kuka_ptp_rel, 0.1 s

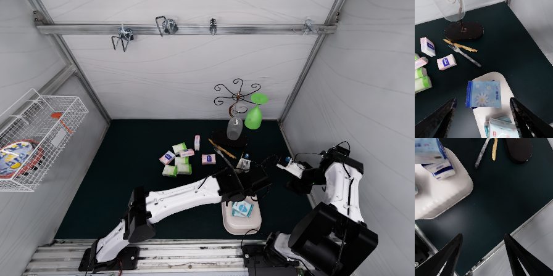R joints -39 80 66 -69 -27 -94, 244 -406 165, 36 27 -89, 80 -58 14, 70. L joints -74 133 132 -60 -32 -43, 247 -196 179, 62 -23 -75, -37 -93 -1, 88. Camera -55 -60 793, 64 -1 -77, -2 -100 0

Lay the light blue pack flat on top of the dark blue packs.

R: GRIP(70.3)
L: PTP_REL {A1 -0.15, A2 -3.08, A3 -4.67, A4 2.16, A5 0.02, A6 -0.14}
L: GRIP(88.6)
